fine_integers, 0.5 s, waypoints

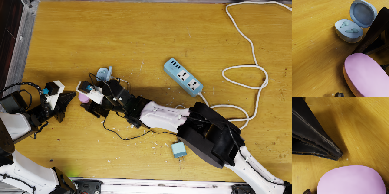R 314 278 12, 28 85 -44, 95 -32 0, 71. L 317 333 20, 68 -62 -38, -67 -74 2, 0. Camera 49 59 793, 33 2 -95, 3 -100 -1
31388,27781,1212,-18174,-13103,-11342,7094,31694,33259,1964,21695,-8133,14334,0

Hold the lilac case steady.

31533,26787,1339,-18612,-13098,-11182,7028,32078,33094,2189,21638,-8339,14438,0
